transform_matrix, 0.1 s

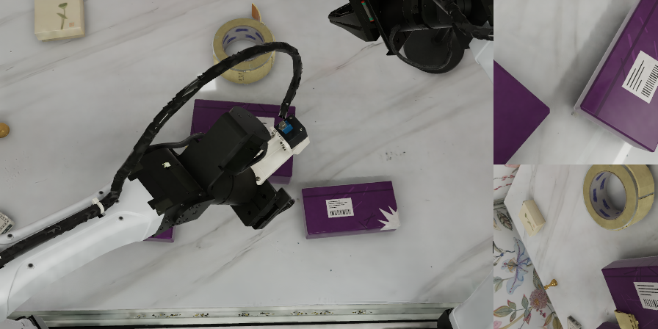R 434 -132 259, 39 63 -67, -43 -52 -74, 0. L 238 -43 119, 21 -56 -80, -83 -54 17, 67. Camera -1 5 851, 35 -1 -94, -2 -100 0
right matrix: 0.815 -0.427 0.392 0.434 -0.576 -0.518 0.632 -0.132 -0.067 -0.741 -0.669 0.259; gripper: 0.000
left matrix: 0.523 -0.827 0.206 0.238 -0.627 -0.537 -0.564 -0.043 0.577 0.166 -0.800 0.119; gripper: 0.067

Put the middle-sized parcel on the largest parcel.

right matrix: 0.826 -0.388 0.408 0.427 -0.561 -0.508 0.653 -0.129 -0.047 -0.769 -0.638 0.281
left matrix: 0.324 -0.940 0.112 0.224 -0.768 -0.330 -0.549 -0.078 0.553 0.092 -0.828 0.115; gripper: 0.082
